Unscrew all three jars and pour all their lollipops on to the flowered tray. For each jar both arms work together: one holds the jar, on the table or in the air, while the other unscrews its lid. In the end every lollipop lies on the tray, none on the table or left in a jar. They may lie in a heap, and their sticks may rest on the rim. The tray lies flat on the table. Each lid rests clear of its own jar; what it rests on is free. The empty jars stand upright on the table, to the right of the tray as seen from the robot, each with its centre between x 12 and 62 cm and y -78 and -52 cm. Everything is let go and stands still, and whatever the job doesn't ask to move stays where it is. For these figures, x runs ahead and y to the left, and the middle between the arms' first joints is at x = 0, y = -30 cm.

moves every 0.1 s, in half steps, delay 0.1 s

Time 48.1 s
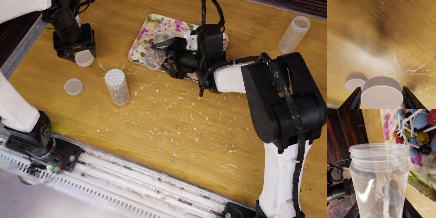C565 R495664374418537544526592471055 L440669373509600499597492523056

R491484512468516518490 L484540514503508509490
R491480512470516517490 L487536511503508509490
R491478512470516517490 L488534513503508508490
R491476512474514516490 L488534509501506508490
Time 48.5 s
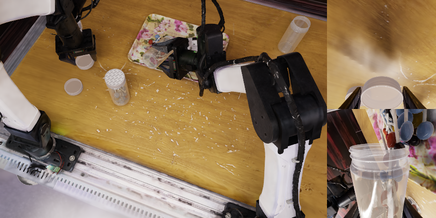C565 R495665374418537544514587453055 L439675374506600500598494520056

R491472512476514515490 L489532504499506509490
R491468512476514515490 L489528504499506509490
R491466512476514515490 L491528503499506509490
R491466512483512512490 L491526503498506507490
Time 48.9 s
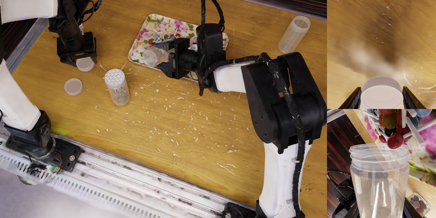C565 R495665374418537544504580440055 L438678375504600500598496519056

R491460510481514513490 L492526501498504507490
R491456510478514516490 L494526500498506507490
R491454510478514516490 L493524498498504507490
R491454512485512512490 L493520498498504507490
